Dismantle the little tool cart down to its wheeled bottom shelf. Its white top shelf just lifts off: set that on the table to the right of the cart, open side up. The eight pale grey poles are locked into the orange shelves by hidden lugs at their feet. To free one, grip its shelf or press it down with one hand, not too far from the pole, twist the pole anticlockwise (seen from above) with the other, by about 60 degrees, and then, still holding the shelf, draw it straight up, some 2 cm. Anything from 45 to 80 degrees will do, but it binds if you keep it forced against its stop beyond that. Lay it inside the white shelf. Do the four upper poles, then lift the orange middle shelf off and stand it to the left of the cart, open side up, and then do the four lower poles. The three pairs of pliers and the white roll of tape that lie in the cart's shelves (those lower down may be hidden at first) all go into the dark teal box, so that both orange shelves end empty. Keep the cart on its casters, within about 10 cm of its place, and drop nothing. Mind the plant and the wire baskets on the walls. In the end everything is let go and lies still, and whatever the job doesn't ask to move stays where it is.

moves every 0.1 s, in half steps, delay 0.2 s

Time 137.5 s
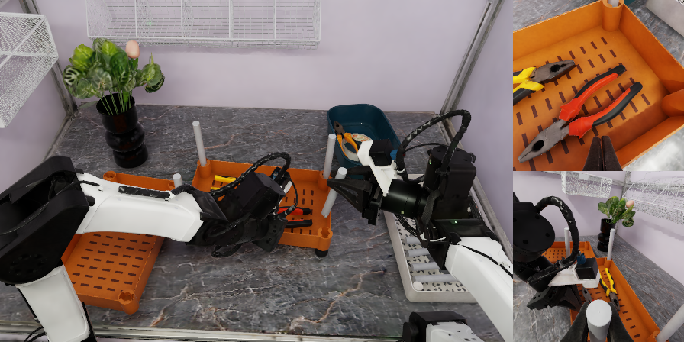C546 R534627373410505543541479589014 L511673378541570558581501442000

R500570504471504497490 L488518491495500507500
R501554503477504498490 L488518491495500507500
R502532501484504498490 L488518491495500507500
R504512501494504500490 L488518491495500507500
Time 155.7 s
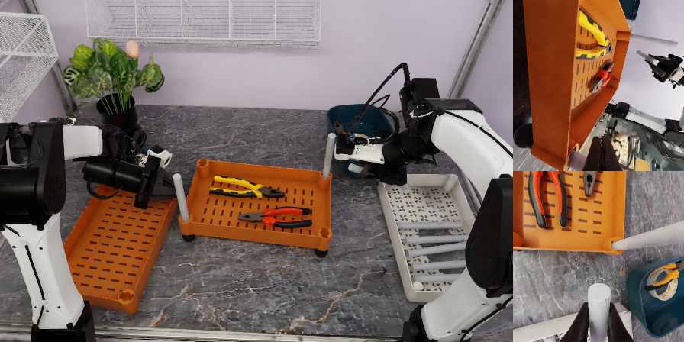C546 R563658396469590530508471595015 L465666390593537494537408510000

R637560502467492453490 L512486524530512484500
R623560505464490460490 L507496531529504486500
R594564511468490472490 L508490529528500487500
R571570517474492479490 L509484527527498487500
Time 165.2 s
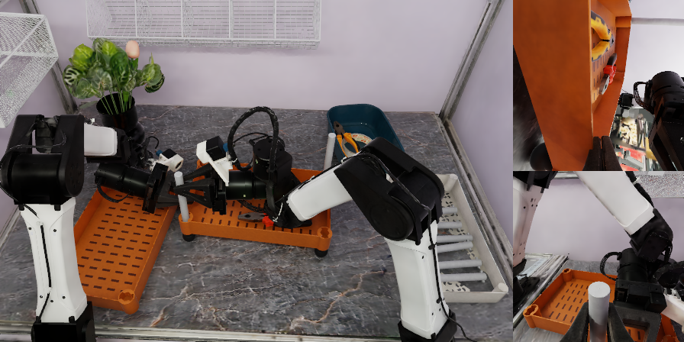C546 R462649381400499494494503600015 L467672392594530488530405497000

R504456489509492505490 L463614462490518548500
R504436489512492509490 L463614462490516548500
R505416487516494515490 L463614462490516548500
R508398486522494519490 L463614462490516548500
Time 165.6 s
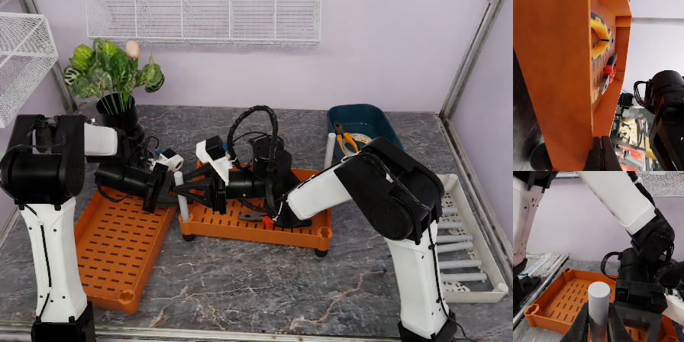C546 R462649381400500493493504600015 L467672392594530488530405497000

R508386484527496523490 L463614462490516548500
R509374482532496528490 L463614462490516548500
R511374483532496528490 L463614462490516548500
R511374483530496527490 L463614462490516548500
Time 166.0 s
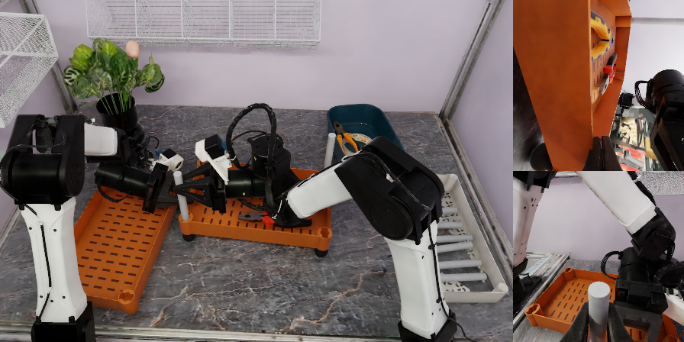C546 R462649381400500493493504600015 L467672392594530488530405497000

R511374483530496527490 L463614462490516548500
R511374483530496527490 L463614462490516548500
R511374483532496529490 L480566475492508527500
R511374483532496529490 L494518489493500508500
R511376483530496527490 L494520489492500510500
R510380485530496527490 L494524489492502510500
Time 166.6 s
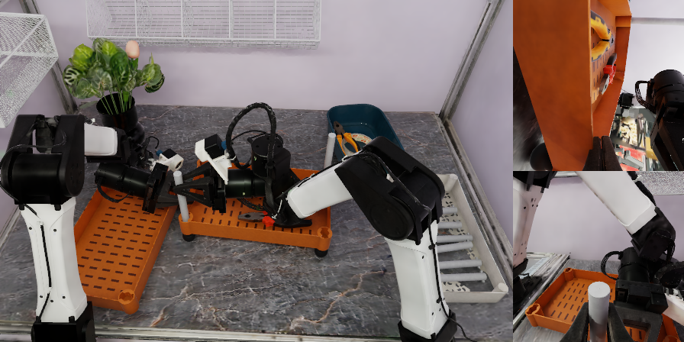C546 R462649381400500493493504600015 L467672392594530488530405497000

R508384484528496528490 L494524489494502510500
R506394485528496528490 L492526488496502511500
R504406491527498525490 L491528490498502512500
R502420494523500524490 L491528490498502512500
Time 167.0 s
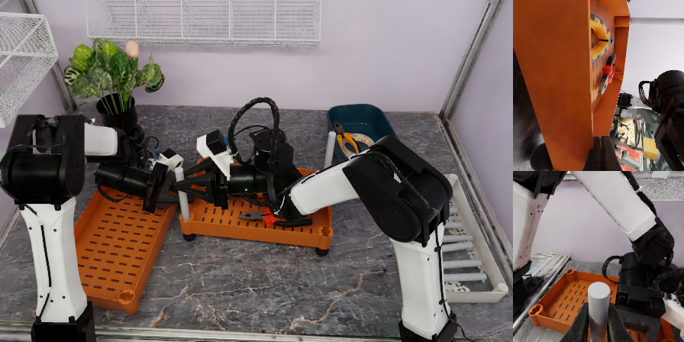C546 R463636380401493490490495599015 L467672392595530488530405498000

R498530499 L493524491496502509500
R477654521464502467490 L494524489496502509500
R463698535450502453490 L493524491496502509500
R465676534453502456490 L493524491496502509500
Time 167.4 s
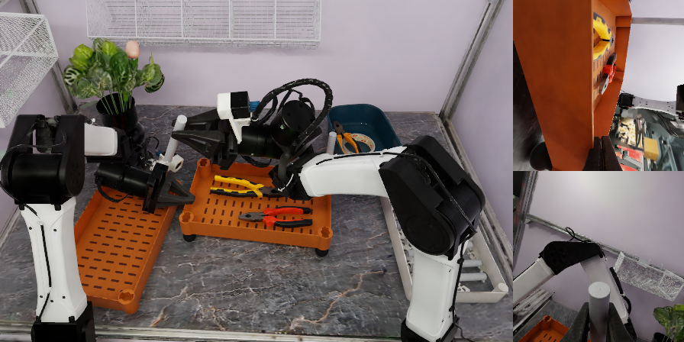C546 R467610375405472485494467594015 L467672392595530488530405498000

R475628527464502467490 L494524489496502509500
R482582519475502477490 L493524491496502509500
R489550513482502485490 L494524489496502509500
R493532508487502489490 L494524489496502509500
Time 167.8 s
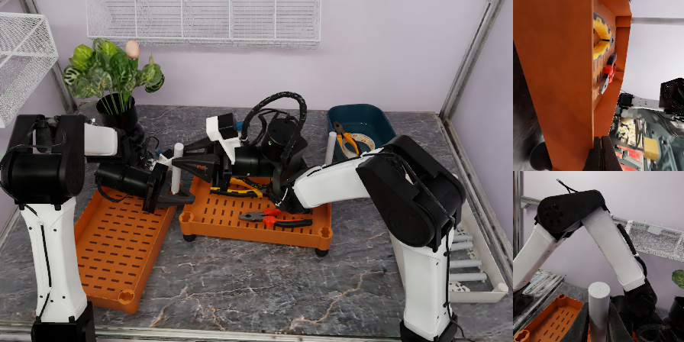C546 R464629379402485488491484598015 L467672392595530488530405498000

R496522505490502492490 L494524489496502509500
R499514504494500493490 L493524491496502509500
R500508500 L493524491496502509500
L494524489496502509500
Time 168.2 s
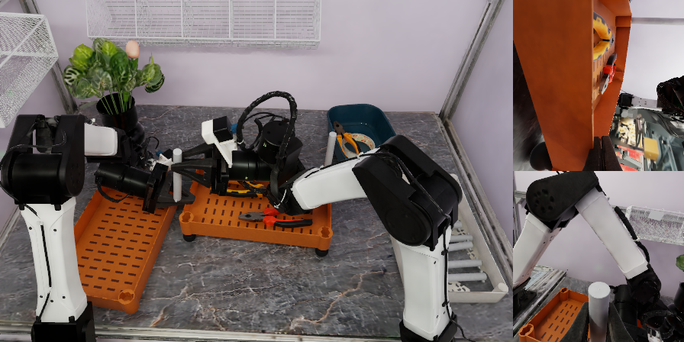C546 R463632379401488490491489599015 L467672392595530488530405498000

L494524489496502509500
L493524491496502509500
R501496498 L494524489496502509500
L493524491496502509500
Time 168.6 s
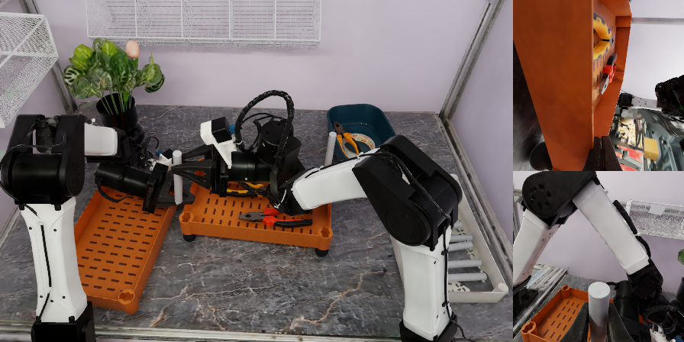C546 R463633379401490490491490599015 L467672392595530488530405498000

R501496498 L493524491496502509500
L494524489496502509500
L494524489496502509500
L493524491496502509500
L494524489496502509500
R529496513505514493490 L494524489496502509500
R556496528508530486490 L494524489496502509500
R602500535511544472490 L499474491496500505500
R638486543517554466490 L507422494494500498500
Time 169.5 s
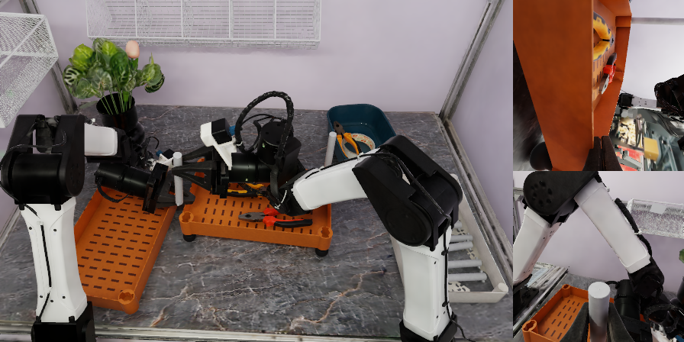C546 R465636379401494492493491599015 L467672392595530488530405498000

R661488543521556457490 L517414500499502508500
R665506540520552450490 L528408506507502516500
R661528532515540444490 L572398513518502526500
R659546527511532440490 L611392524525500535500
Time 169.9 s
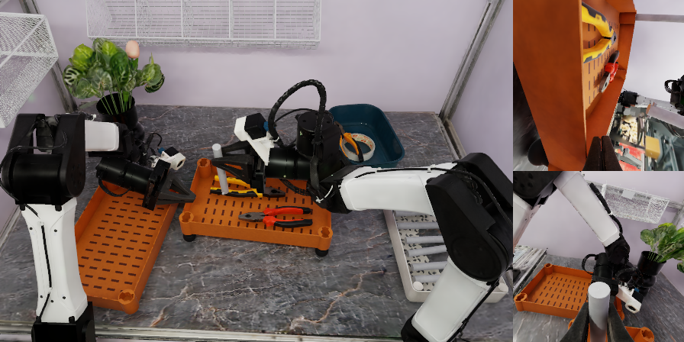C546 R488629385402508520518479596015 L468669392591537484537407497000

R658574525503522432490 L643414534529498546500
R657584522497516430490 L652440546531492553500
R658576518496510428490 L638472547526482560500
R659568510496504428490 L623496548523476563500
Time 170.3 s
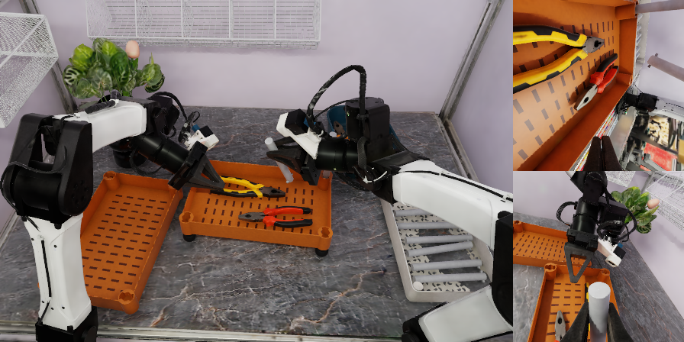C546 R514636393414534538527468591014 L490660393577562483559422479000

R657566505494498427490 L610522549520470559500
R656574501488494427490 L596538546520470555500
R656584496480494426490 L582540543519470544500
R655584494473494425490 L573536543519472533500
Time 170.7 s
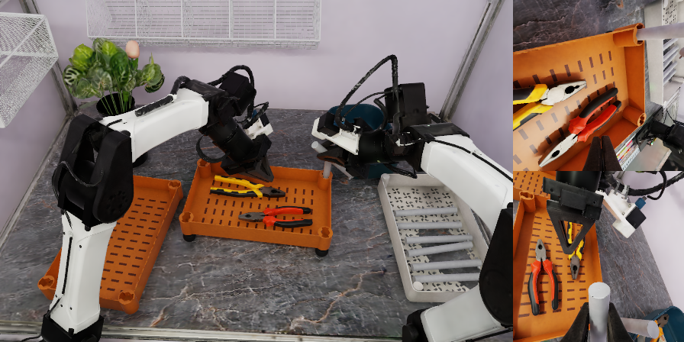C546 R540644400434561544521459589014 L514665399553585498581449471000

R653582493468494428490 L556536537516476519500
R652580495465494429490 L544538530513480511500
R650582494460496433490 L521532517506486502500
R647582493456498436490 L515518512503494493500
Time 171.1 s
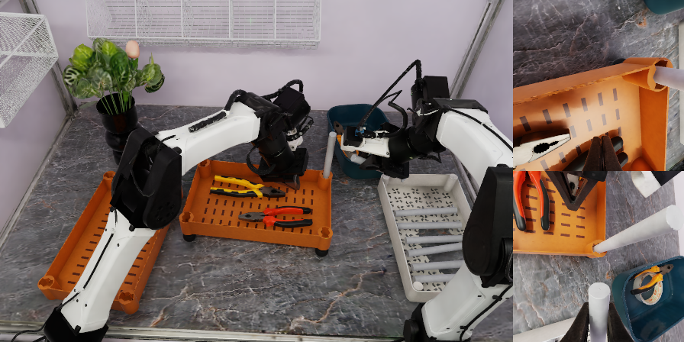C546 R564657404460585535509465593014 L525677403536593509591468473000

R630580492454500446490 L508502507501496487500
R617576492454500452490 L504498501498498489500
R589576498459498463490 L503492499495498490500
R569580503464498471490 L499492497495498492500
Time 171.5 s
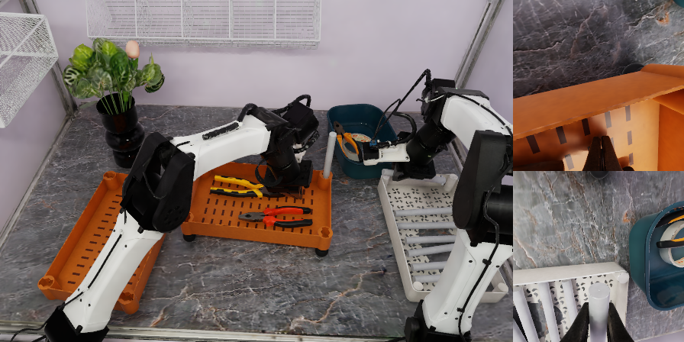C546 R584671408487597518502482598014 L527682404534593511592469474000

R537578497474498484490 L498492495494498493500
R516574491483498493490 L498492495494496493500
R505558482487500499490 L496492494494496493500
R499552476489500502490 L496492494494498493500
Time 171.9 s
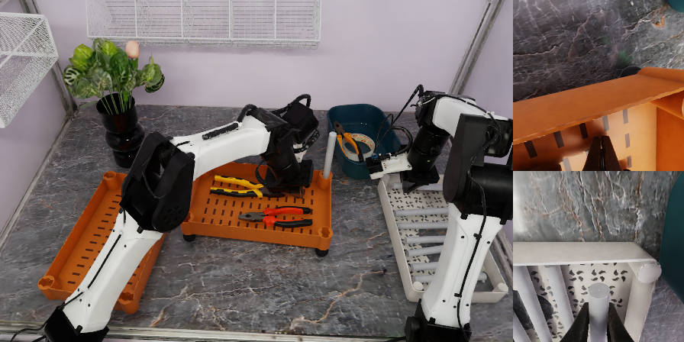C546 R591684411498600506500494600014 L527682404535593512591469474000

R500544472486500503490 L496492494493498495500
R500534472486500503490 L496492494494498498500
R499522474489500502490 L496492494
R499514474489500502490 L495494496
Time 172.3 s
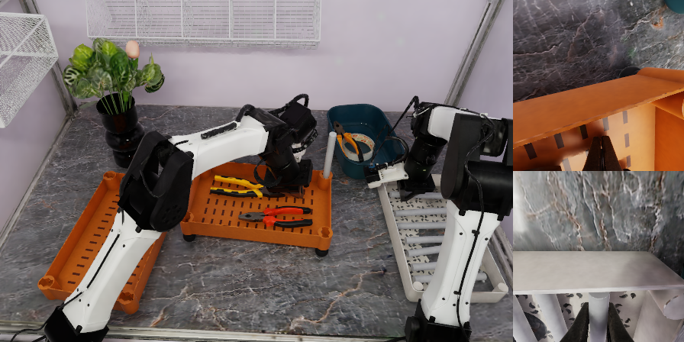C546 R591690410498600504500496600014 L527682404537592511591467475000

R499512474489500502514 L495494496
R499510476489500502511 L497494497
R499510474489500502509 L497494497
R499508474489500502500 L498492499
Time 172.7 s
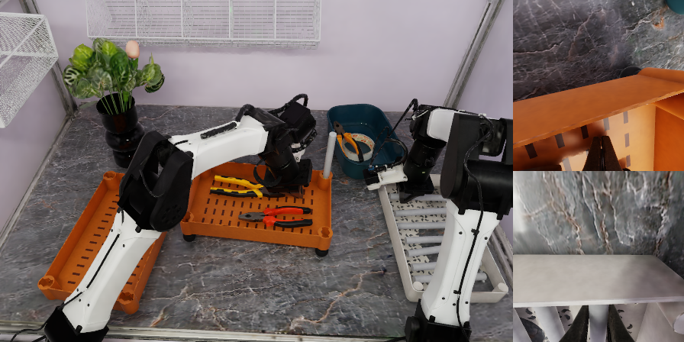C546 R591691410498600505500495600026 L527682404537592510591466476000

R499510474489500502500 L498492499
R499508476489500502500 L500492500
R500506483491500501500 L500492500
R501504487493500502500 L501494503
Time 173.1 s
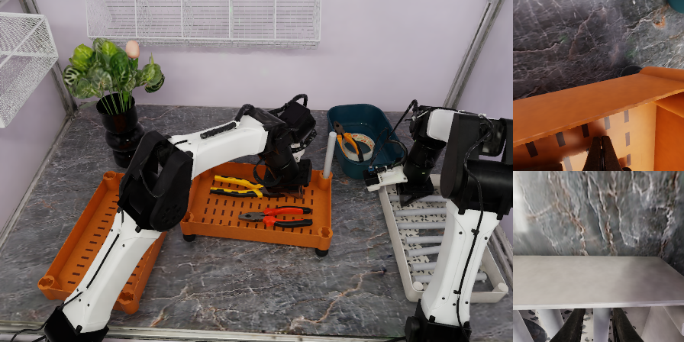C546 R591692409497600502499498600025 L527682404537592510591466476000

R501502492 L503492503
R500500494 L505494504
R500500494 L505492504
L505494504
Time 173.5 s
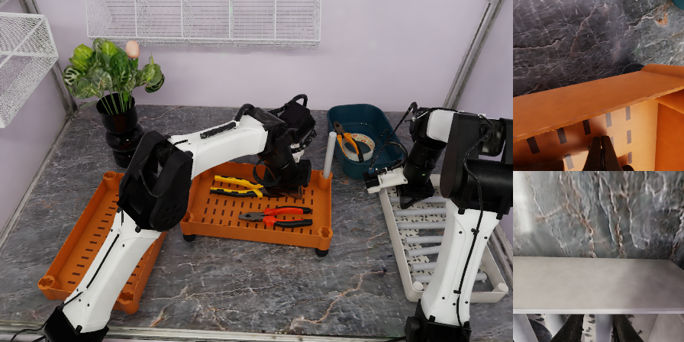C546 R591692407497600500499500600025 L526682403536593509591467477000

L505494504
L507494505
L505494504
R494462498501504503500 L509496510505500493500
R491426496502506505500 L511500517507502492500
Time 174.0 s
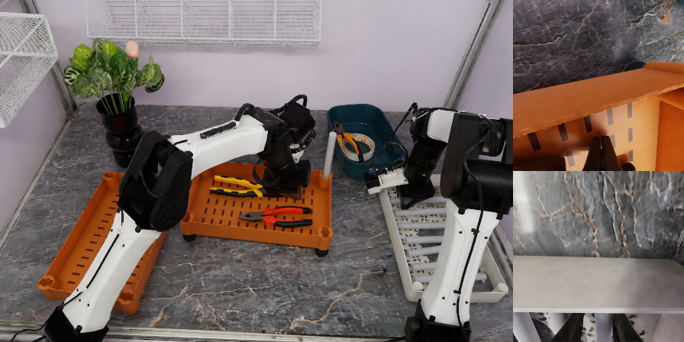C546 R591692407497600499499501600025 L526682403536593509591467477000

R482394508522514515500 L509506514507502494500
R475370525543520521500 L503514510
R463360524562530533535 L497522503500500500500
R450364517572536541535 L494526500
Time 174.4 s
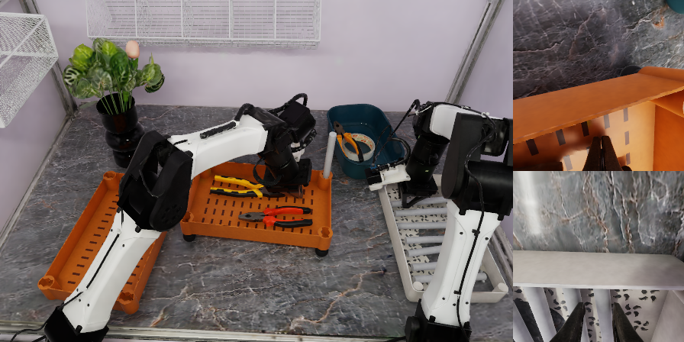C546 R590684405492600500503500600025 L527682404537592510591466476000

R442388512570542546518 L494526500
R439400519568546550500 L494526500
R438410527567548554500 L494526500
R439412530567550554500 L494526500
